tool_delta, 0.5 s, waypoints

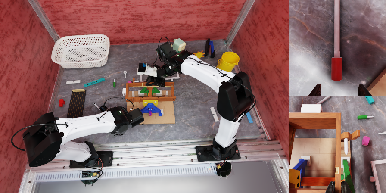R 0 682 459, -65 76 0, 0 0 100, 7. L -164 785 278, -29 89 35, 73 -3 69, 49. Camera 831, -2 87 49, 100 2 0

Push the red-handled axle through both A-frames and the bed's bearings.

R500500500500500500493 L505496501502505502499
